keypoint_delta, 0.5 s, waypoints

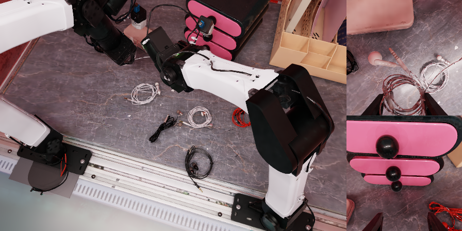R 83 588 447, 46 54 71, 85 -2 -53, 53. L -137 585 440, 20 96 21, 71 0 -70, 48. Camera 704, 0 92 40, 100 0 0

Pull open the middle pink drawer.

R481509524515495497504494497 L457490494494495537506497499
